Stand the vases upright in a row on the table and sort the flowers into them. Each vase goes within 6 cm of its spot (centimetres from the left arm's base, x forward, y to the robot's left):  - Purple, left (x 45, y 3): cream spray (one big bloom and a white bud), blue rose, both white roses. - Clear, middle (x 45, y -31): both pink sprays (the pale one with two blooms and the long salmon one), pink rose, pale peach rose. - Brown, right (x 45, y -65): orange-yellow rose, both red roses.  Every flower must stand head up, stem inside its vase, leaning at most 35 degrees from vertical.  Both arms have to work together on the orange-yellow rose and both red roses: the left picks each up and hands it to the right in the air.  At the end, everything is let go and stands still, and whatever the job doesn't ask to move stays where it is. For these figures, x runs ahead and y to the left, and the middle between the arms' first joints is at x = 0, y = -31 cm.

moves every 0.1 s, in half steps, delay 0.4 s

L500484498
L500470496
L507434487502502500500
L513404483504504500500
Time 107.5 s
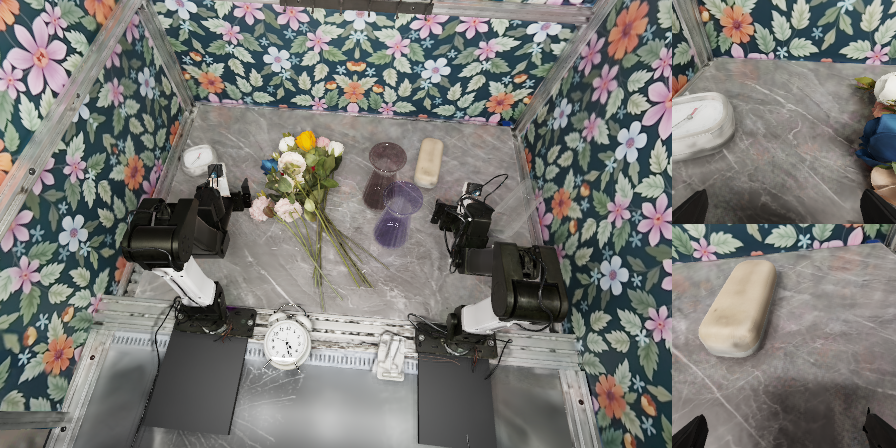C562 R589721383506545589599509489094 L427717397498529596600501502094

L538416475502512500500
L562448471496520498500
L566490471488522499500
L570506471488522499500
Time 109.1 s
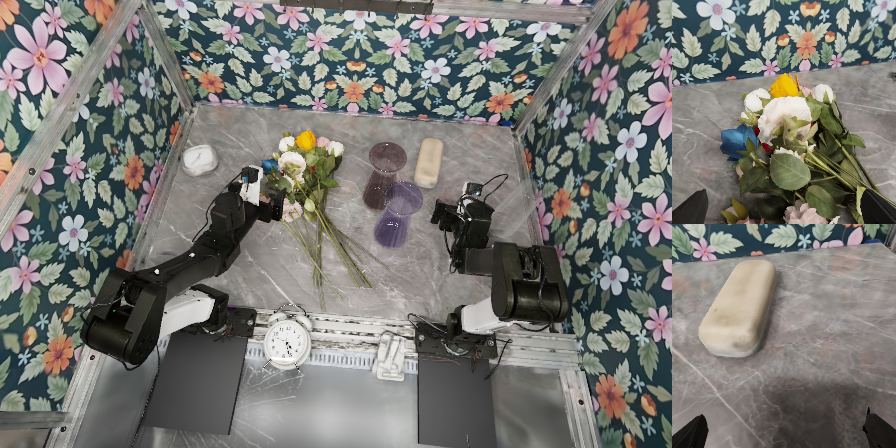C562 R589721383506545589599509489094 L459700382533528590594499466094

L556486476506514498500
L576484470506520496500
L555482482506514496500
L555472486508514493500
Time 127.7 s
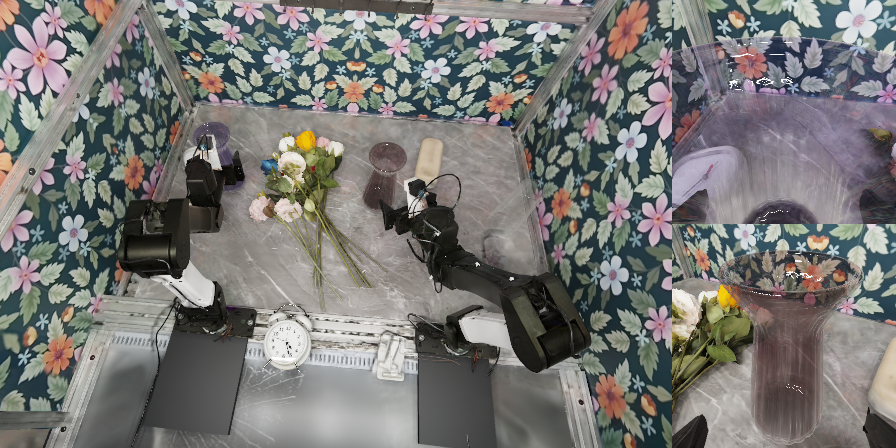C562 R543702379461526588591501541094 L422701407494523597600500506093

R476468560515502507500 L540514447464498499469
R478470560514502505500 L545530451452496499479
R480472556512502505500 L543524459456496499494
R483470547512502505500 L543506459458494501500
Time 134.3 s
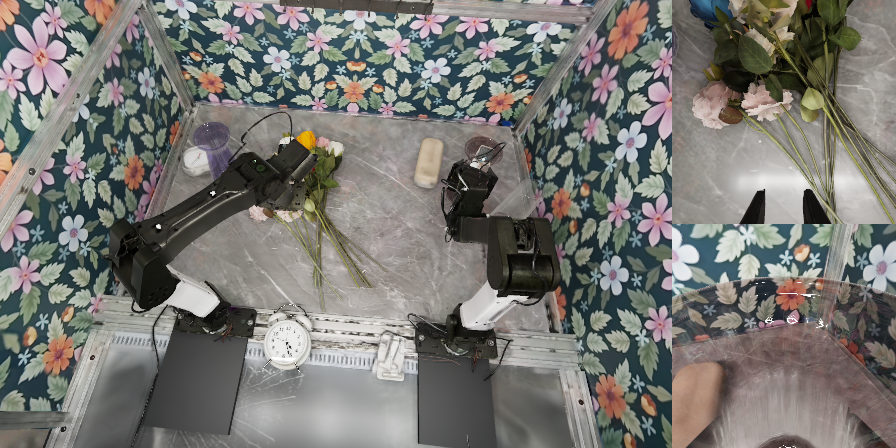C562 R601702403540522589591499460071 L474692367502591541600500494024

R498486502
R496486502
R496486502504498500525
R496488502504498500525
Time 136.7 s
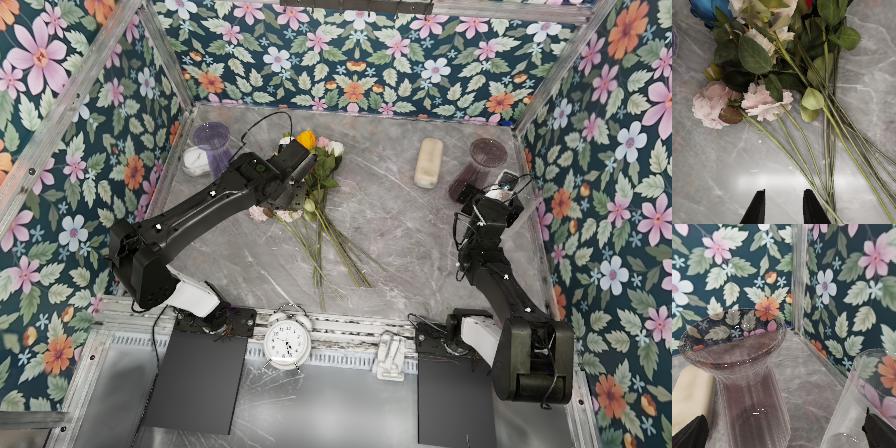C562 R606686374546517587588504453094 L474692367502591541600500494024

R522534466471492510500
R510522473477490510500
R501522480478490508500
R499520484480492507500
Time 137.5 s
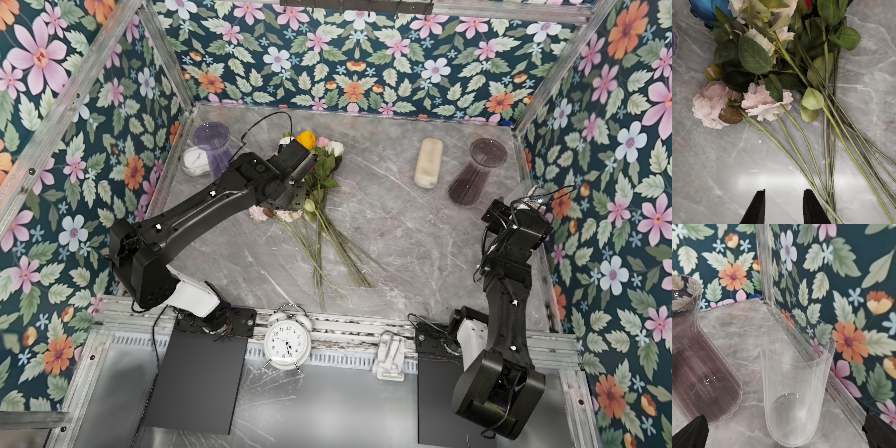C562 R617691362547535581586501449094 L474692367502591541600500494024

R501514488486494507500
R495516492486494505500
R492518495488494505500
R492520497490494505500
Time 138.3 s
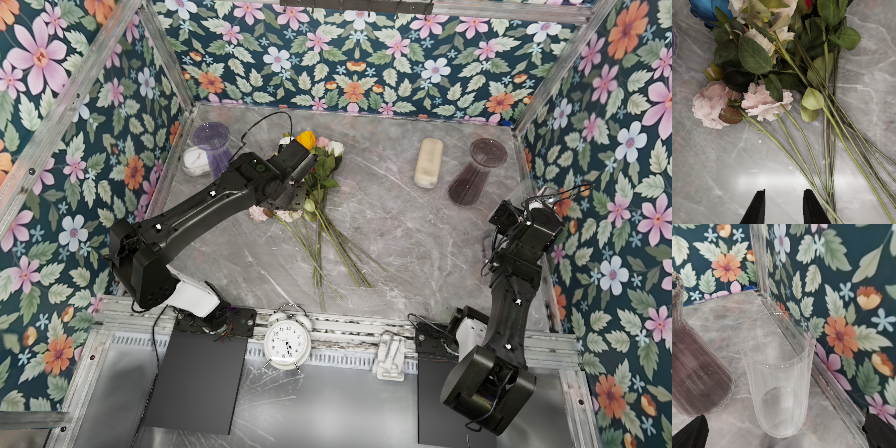C562 R620690361546539580586501449094 L474692367502591541600500494024

R498504498
hold
hold
hold
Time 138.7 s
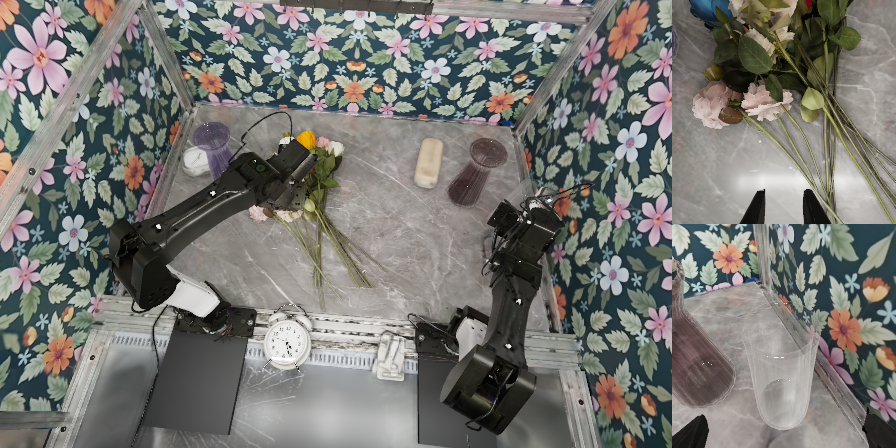C562 R619692360544543579587501451094 L474692367502591541600500494024

hold
R507502510
R511506519
R521514543
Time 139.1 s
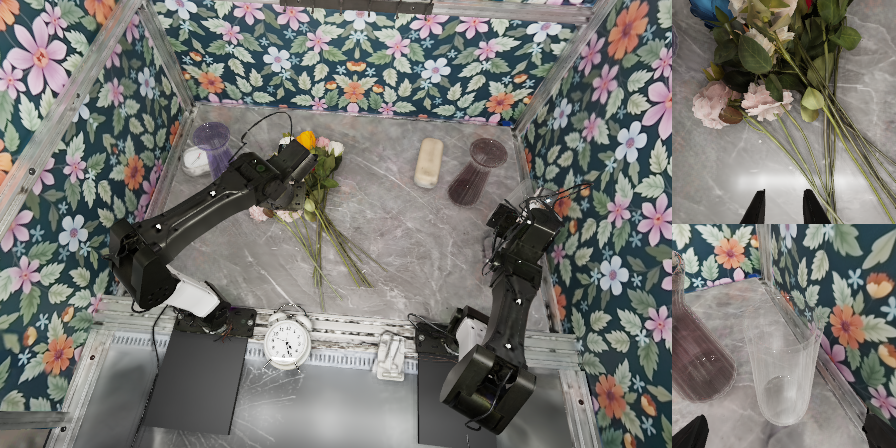C562 R619692360543544579587501452094 L474692367502591541600500494024

R532516560506502498500
R537510570510502495500
R535498568514502493500
R530484558515502491500
R528478550517502491500
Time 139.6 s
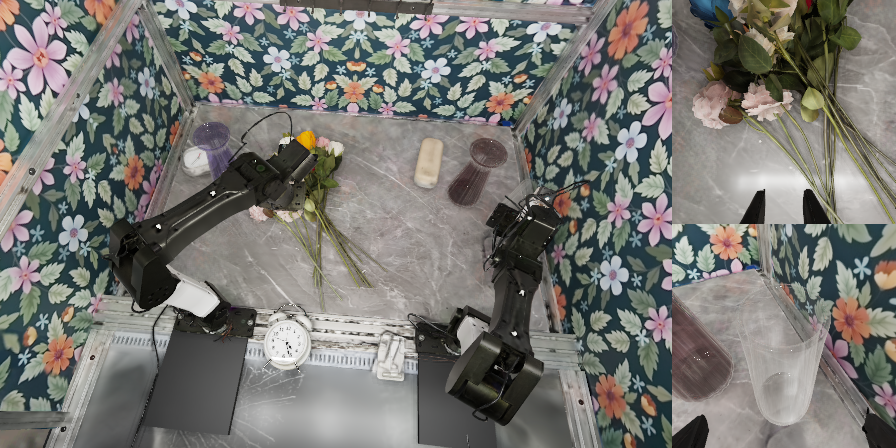C562 R621698364542549577587501452094 L474692367502591541600500494024

R523482540514502493500
R520488533512502493500
R516490529510502495500
R514492525510502495500
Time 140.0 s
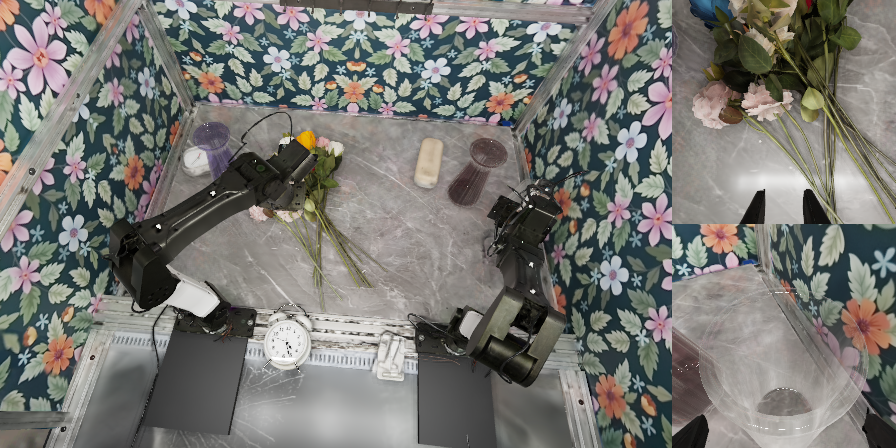C562 R626702373542548577588501452094 L474692367502591541600500494024

R510490521508502495500
R509492519508502495500
R509492519506502496500
R511496519506502498500
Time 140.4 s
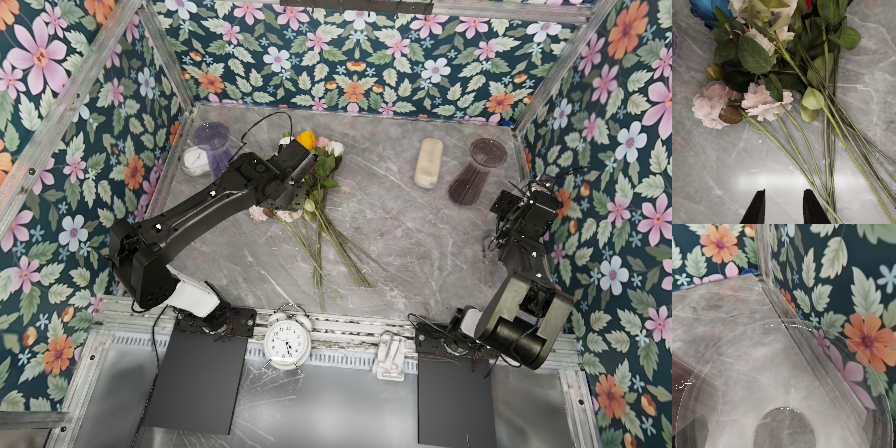C562 R628702376542546578588501452094 L474692367502591541600500494024

R509494515506502498500
R505492510506502498500
R503490508506502498460
R502490506506502498460
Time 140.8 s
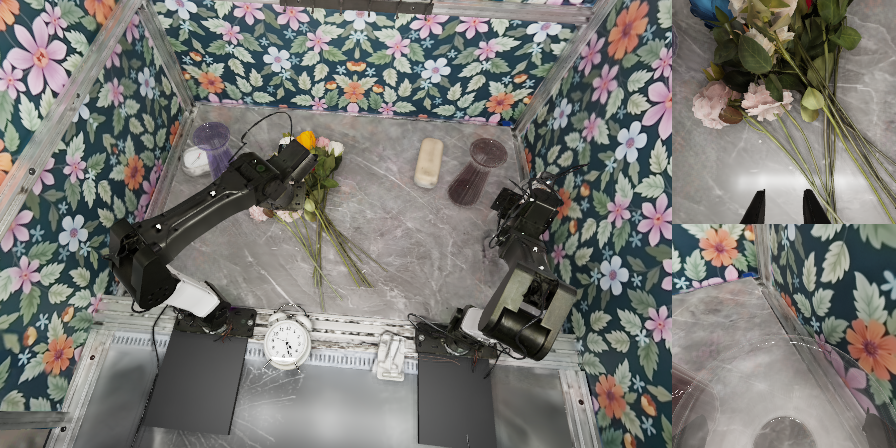C562 R629703378542546578588501452094 L474692367502591541600500494024

R502492506506502498460
R502492506504502498460
R502492506504502498460
R504492504504502498460
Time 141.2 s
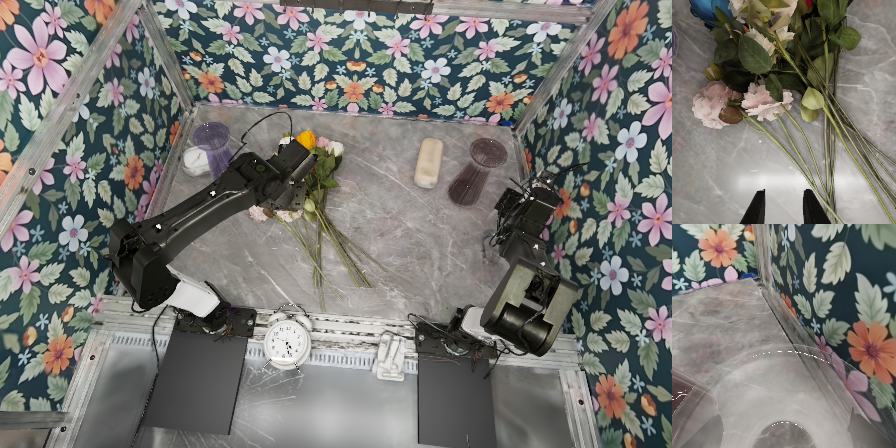C562 R629703379542545579588501452070 L474692367502591541600500494024

R504492504
R504492504
R502492502
R502492502
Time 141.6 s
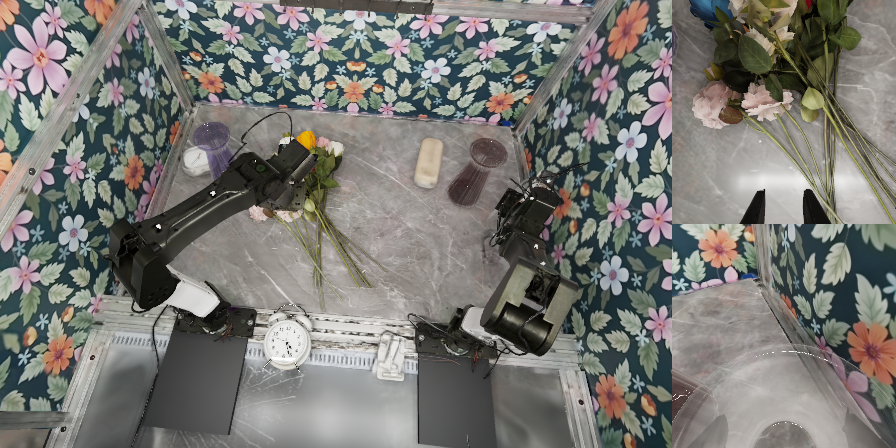C562 R630703379543545578588501452070 L474692367502591541600500494024

R500494502
R500492502
R500494502
R500494502
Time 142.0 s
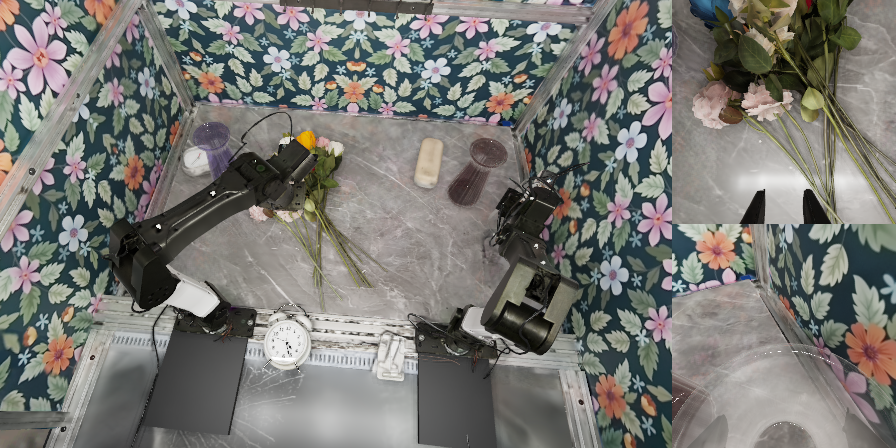C562 R630703379544544578587501451070 L474692367502591541600500494024

R500494502
R500494502
R500494502
R500494502
R500494502
R500494502
R500494502
R500494502
R500494502
R500494502
R500494502
R500494502
R500494502
R500494502
R500494502
R500496502
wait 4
R498480500504500498490
R498462500506500496490
R490436497506498496490
R481414493506496498490
R455424485502488498490
R432450479500480500490
R422488474492478503490
R416518474486474505490
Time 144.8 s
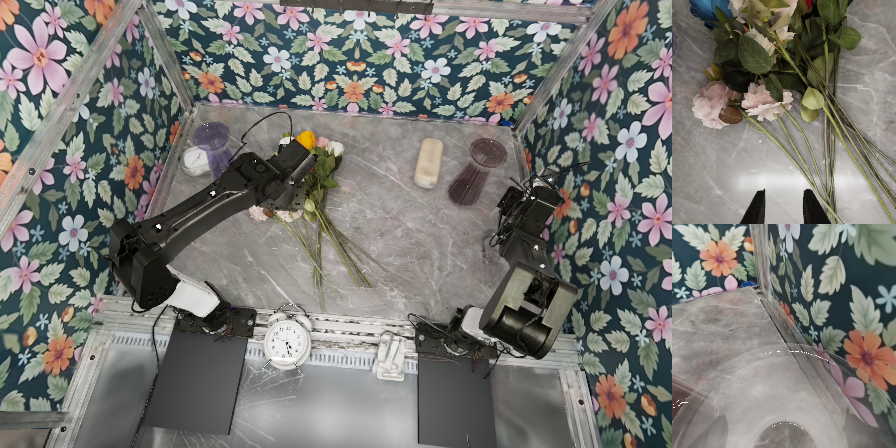C562 R629694379544539581588501452070 L474692367502591541600500494024

R408536473484472505490
R402546471482470505490
R422544476484476505490
R425536483486476503490
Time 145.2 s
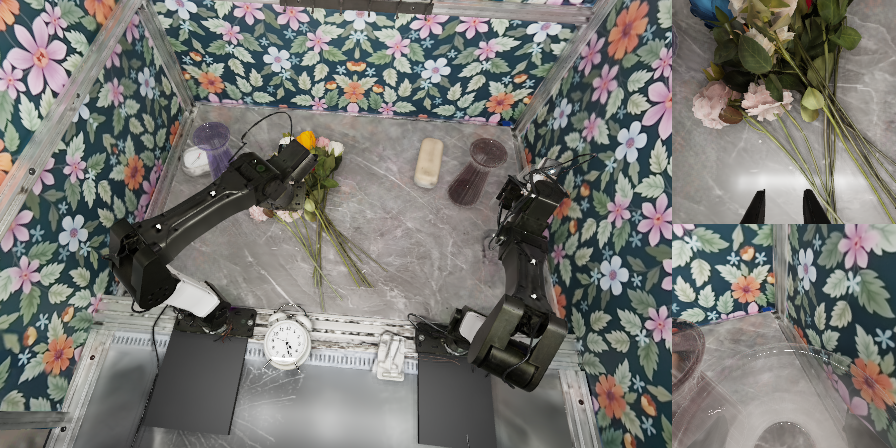C562 R620684378538534586591501459070 L474692367502591541600500494024

R421532490488476503490
R407532493488472501490
R431532491488480501490
R437532494488482501490
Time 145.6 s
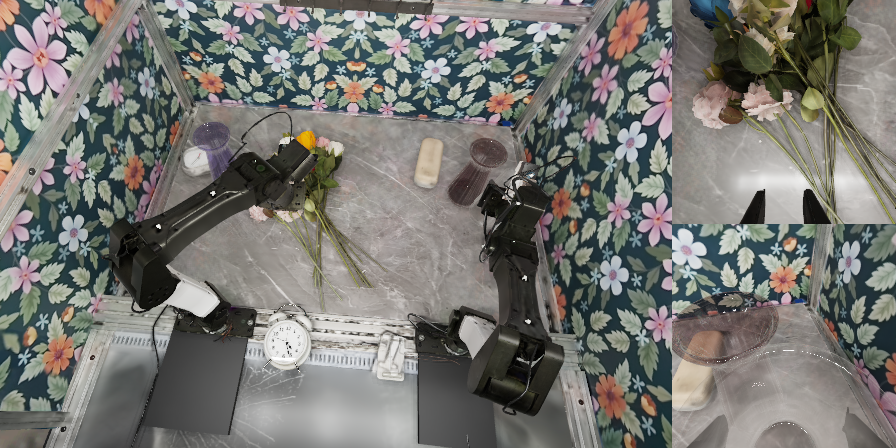C562 R607686376525536590596501473070 L474692367502591541600500494024

R436532501488484499490
R422530506490480499490
R438530504490484501490
R445528512490488501490
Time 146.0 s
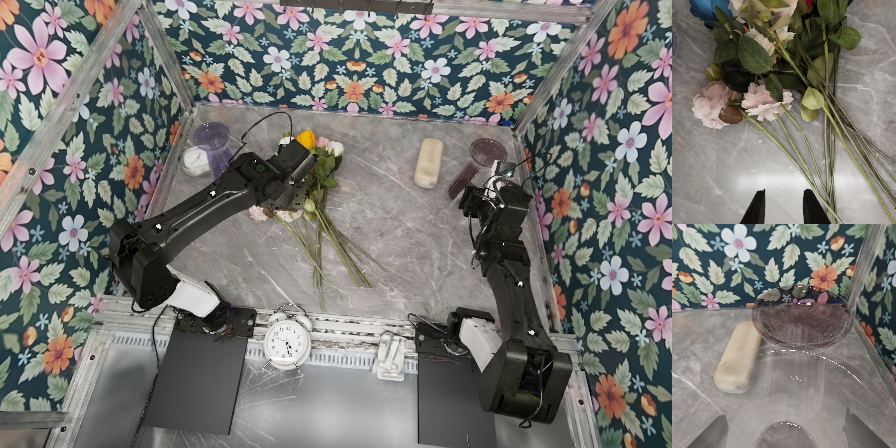C562 R593686377511537592599501487070 L474692367502591541600500494024

R443522520492488501490
R428514529494484498490
R442498526500486500490
R446480534506488502490
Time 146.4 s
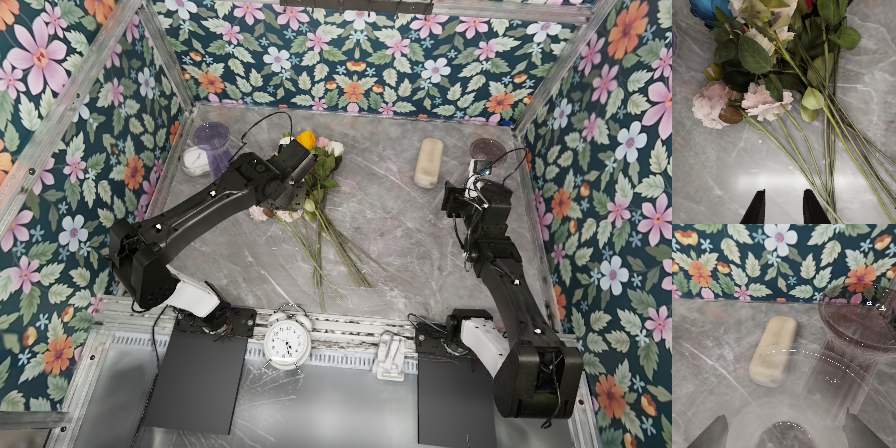C562 R581688378500539592600501500070 L474692367502591541600500494024

R443470542510488501490
R427472549508484501490
R441476538506488502490
R445476538506490502490
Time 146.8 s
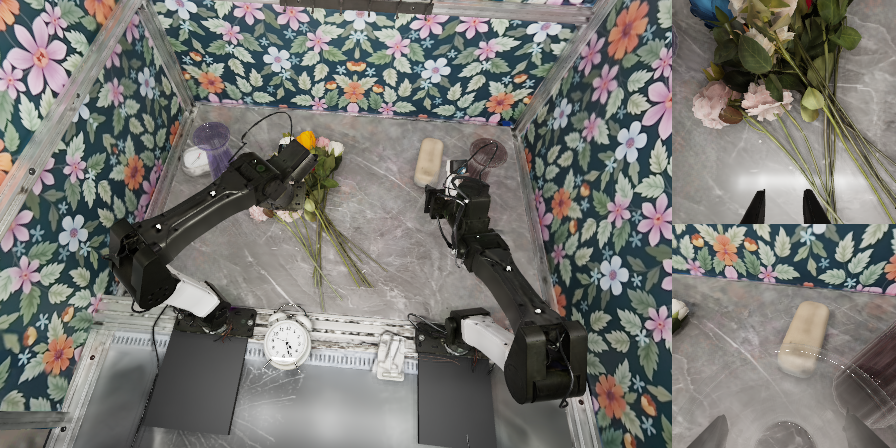C562 R570693380491545589599500510070 L474692367502591541600500494024

R443478542506490502490
R430480551506486502490
R443480542506488502490
R441478540506488502490
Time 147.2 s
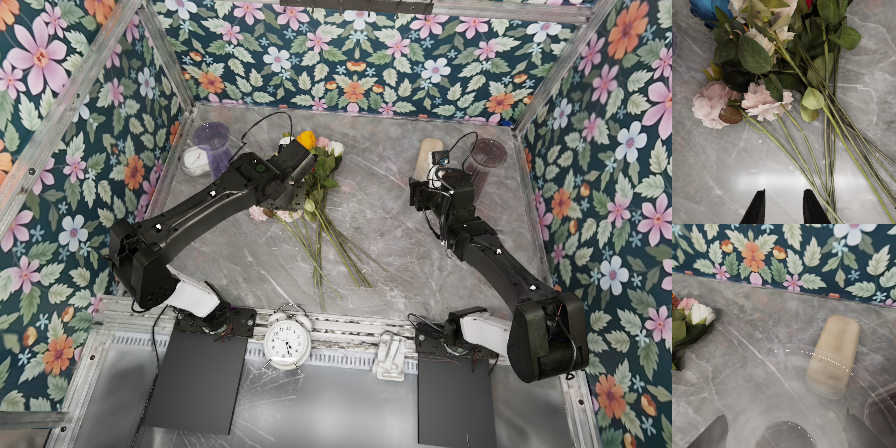C562 R559692386482543588598500520070 L474692367502591541600500494024

R437478543506486502490
R424480552506484502490
R437482541504486502490
R437482539504486502490
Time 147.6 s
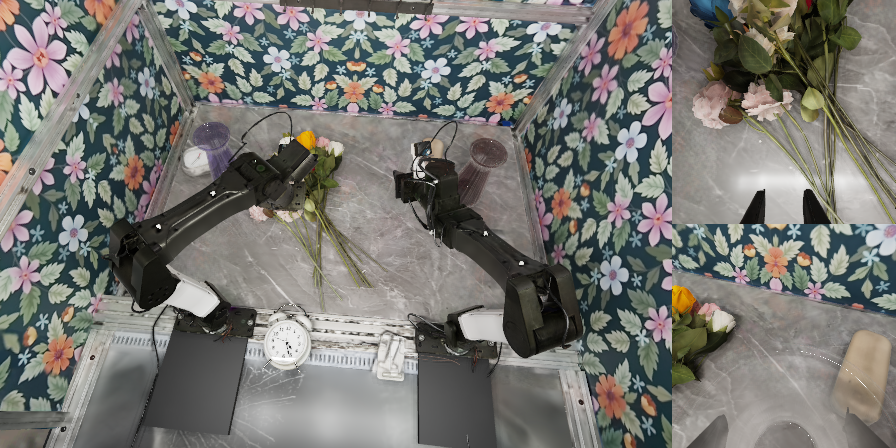C562 R548692393475543587596500527070 L474692367502591541600500494024

R433482541504484502490
R421484548504482502490
R437486539504484502490
R438496535504484500490
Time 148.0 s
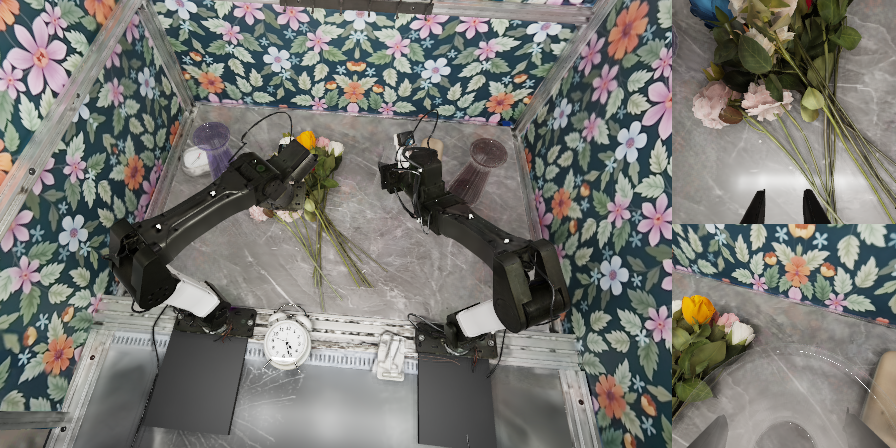C562 R539691399470543585594500533070 L474692367502591541600500494024

R440504532504484500490
R450502530504486500490
R465516519504490500490
R481522509504494500490
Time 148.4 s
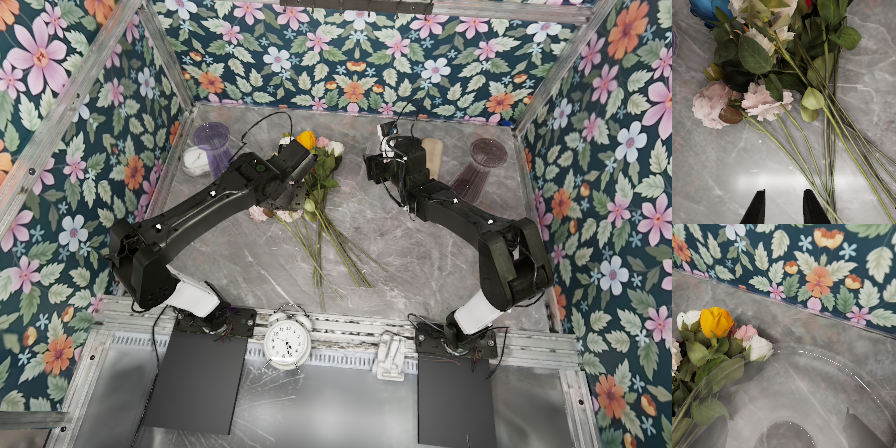C562 R529691405464542583592501540070 L474692367502591541600500494024

R486520507504494500490
R490524503
R494530498
R496528494
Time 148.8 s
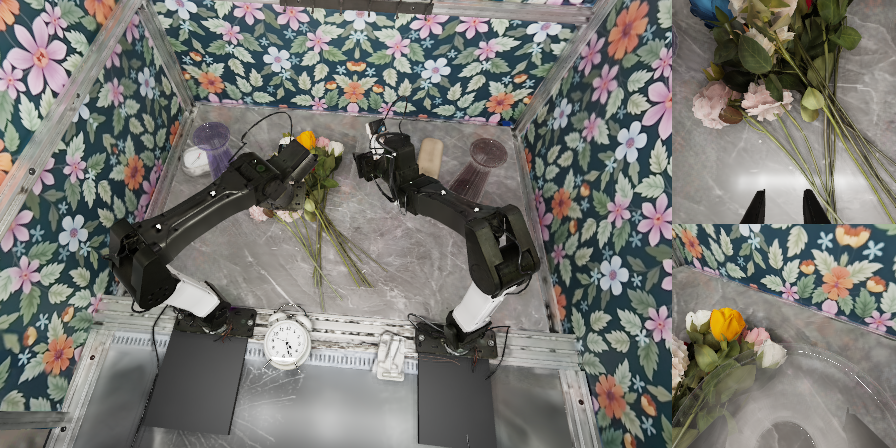C562 R523694409460542582590501543070 L474692367502591541600500494024

R497530492
R497530492
R497530492
R497536492
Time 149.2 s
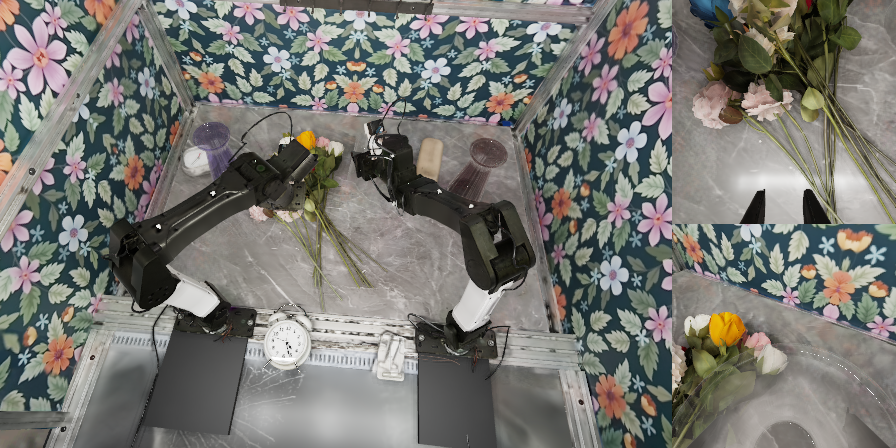C562 R522695410460540583590501543070 L474692367502591541600500494024

R497540492494496496490
R497542492494496494490
R497540492492496495490
R497534492494496494490
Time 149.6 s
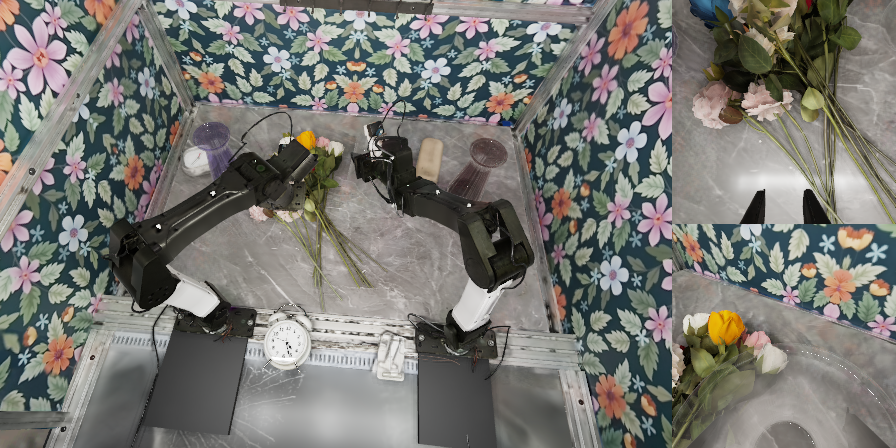C562 R522697410460539583590501543070 L474692367502591541600500494024

R499530490494496496490
R497526490496496496490
R499524490496496496526
R499524490496496496526
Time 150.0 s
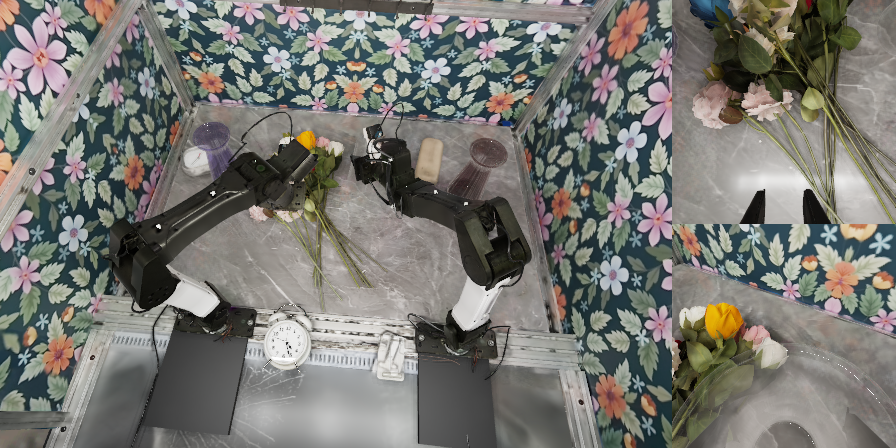C562 R522700410460541582590501543070 L474692367502591541600500494024

R499524490494496496522
R503546484485496491500
R505554480481498489500
R507554481481498489500
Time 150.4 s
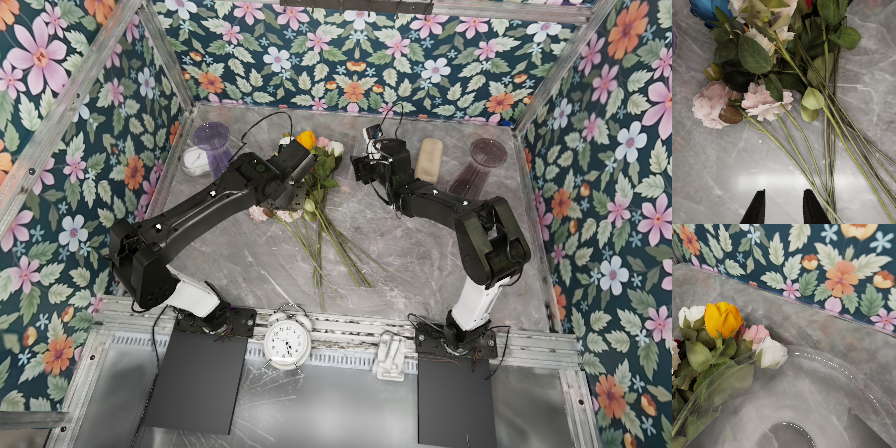C562 R522697411459537584590501544093 L474692367502591541600500494024

R507552481483498491500
R505546484485500491500
R505534488488500495500
R502520494494500496500
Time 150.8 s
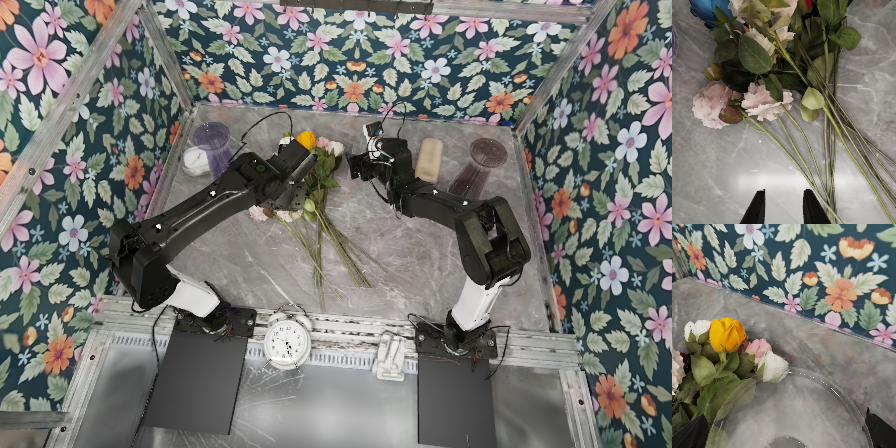C562 R521697411458536583590501544094 L474692367502591541600500494024

R502512500
R502506502
R502504502
R500504502
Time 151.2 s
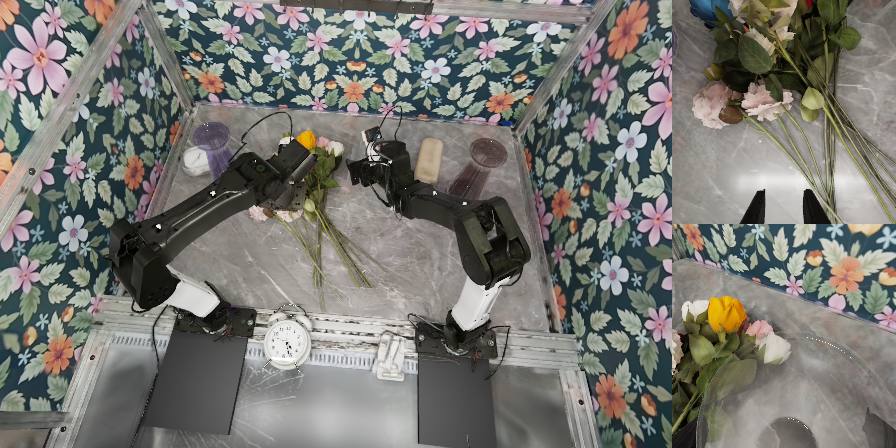C562 R522702409459542581589500545094 L474692367502591541600500494024

hold
hold
R507494487 L502506506500496500500
R514486475 L507510510498490500500
R525468454 L511520519494480498500
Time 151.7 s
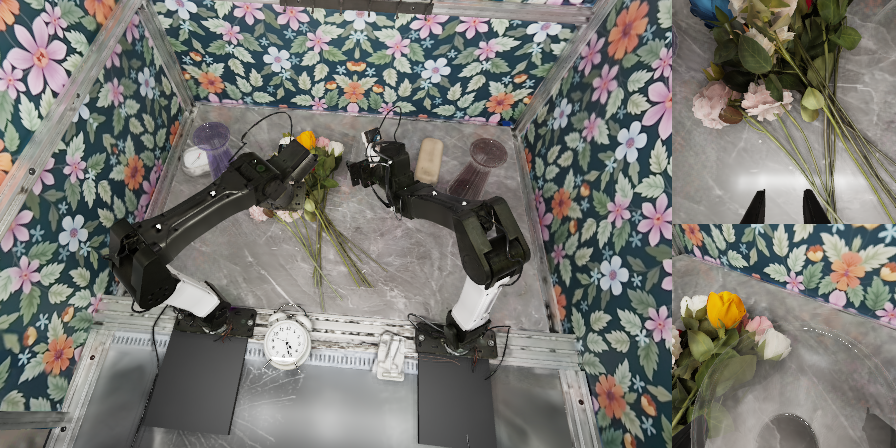C562 R522703409459543580589500545094 L474692367502591541600500494024

R532434442506500506500 L514526529494470498500
R534412437511498507500 L517518535496466496500
R535414435513496509460 L517514537498464494500
R537432433511492507460 L515512537498462494500
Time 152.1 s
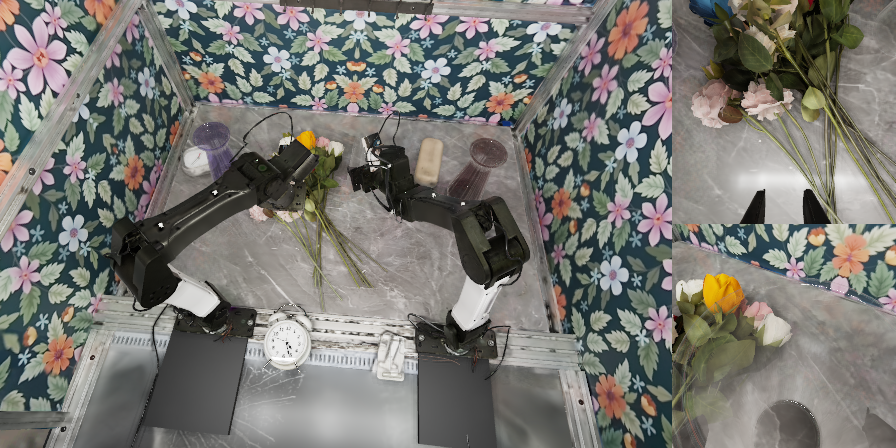C562 R525707403460548578589500545094 L475696367499593537600502498024

R541448429509488507460 L511514537496460494500
R533458452506490506480 L504508530498468496500
R532454450511488507490 L504510528498468496500
R530452444513484509500 L506512528496466496500
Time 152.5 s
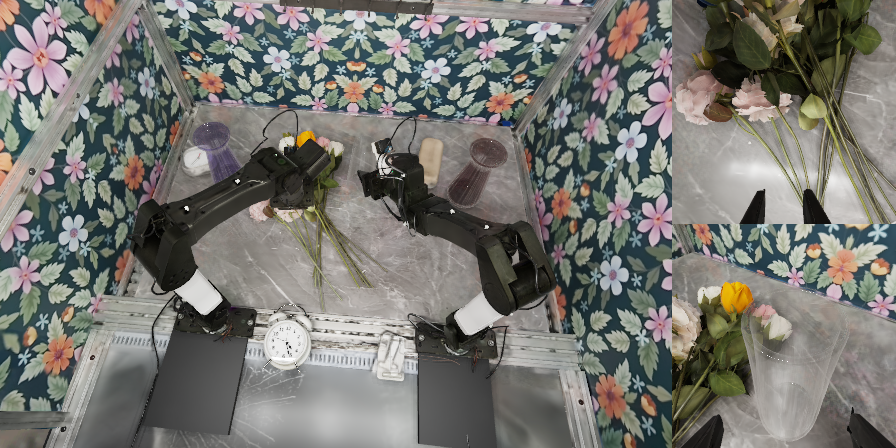C562 R528697394457542580588501547055 L478700371496594534599501511024

R541452429513482509500 L510518533494462496500
R528452448513486509500 L504514526494470496500
R524450446513484509500 L504516522494470496500
R526458440511480509500 L506514522492468497500
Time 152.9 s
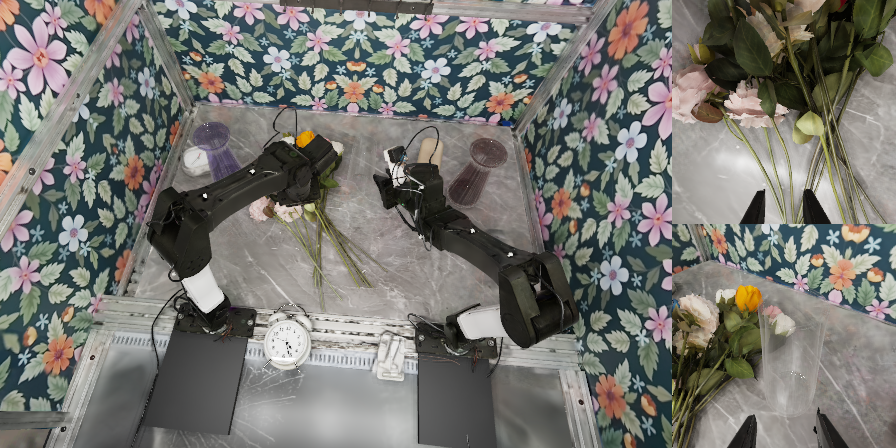C562 R534692385452538579586502552036 L480703375492595530597500525024

R537460427511480509500 L512520529492464495500
R526462442509482507500 L507518520492470497500
R520464440509480507500 L501524512492472497500
R523468436507478508500 L501524512492474497500
